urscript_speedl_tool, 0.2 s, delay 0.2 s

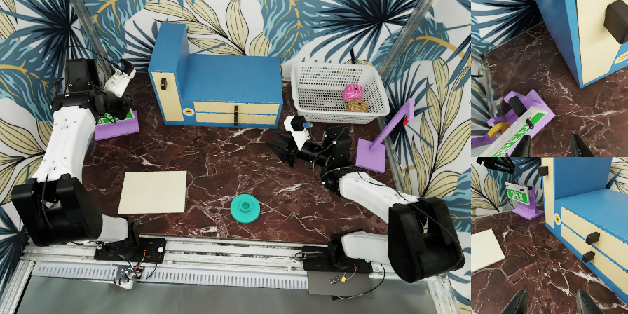R 125 657 462, -85 18 50, 51 1 86, 39. L -314 612 568, 11 68 72, 88 27 -38, 31. Camera 848, 2 86 52, 100 -2 0

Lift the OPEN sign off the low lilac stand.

speedl(in_tool([0.000, 0.000, 0.000, 0.00, 0.00, 0.00]), a=5) # right
rq_move(141) # right
speedl(in_tool([-0.063, -0.084, 0.022, -0.22, -0.43, 0.52]), a=5) # left
rq_move(182) # left
